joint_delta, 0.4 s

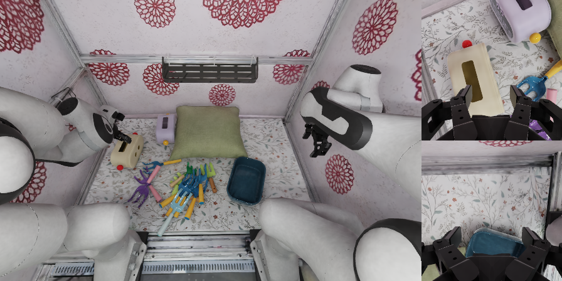R joints -10 -42 -14 -156 -10 115 31, 297 -441 303, 0 1 -100, -100 4 0, 85. L joints 6 -19 0 -164 -27 165 9, 427 362 201, 37 -8 -93, -38 -92 -8, 54. Camera -129 -35 868, 63 -2 -78, -2 -100 1

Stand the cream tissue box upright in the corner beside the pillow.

R500498500499500500500500 L415582554521359587511501
